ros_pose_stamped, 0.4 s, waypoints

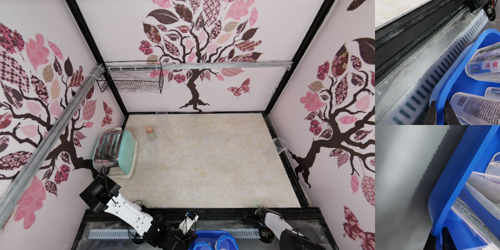R -265 -123 59, 39 31 -87, 74 46 49, 8. L -76 39 52, 9 -69 -72, -64 -60 49, 9. Camera -124 50 910, 63 2 -77, 0 -100 -2
right_pose: {position: {x: -0.2654, y: -0.1229, z: 0.0588}, orientation: {x: 0.461, y: 0.850, z: 0.235, w: 0.101}}
right_gripper: {position: 0.0078}
left_pose: {position: {x: -0.0764, y: 0.0390, z: 0.0519}, orientation: {x: 0.877, y: -0.300, z: 0.168, w: 0.336}}
left_gripper: {position: 0.0093}

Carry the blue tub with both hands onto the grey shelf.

right_pose: {position: {x: -0.2571, y: -0.1297, z: 0.0587}, orientation: {x: 0.458, y: 0.850, z: 0.224, w: 0.130}}
right_gripper: {position: 0.0000}
left_pose: {position: {x: -0.0766, y: 0.0390, z: 0.0528}, orientation: {x: 0.875, y: -0.306, z: 0.168, w: 0.336}}
left_gripper: {position: 0.0000}
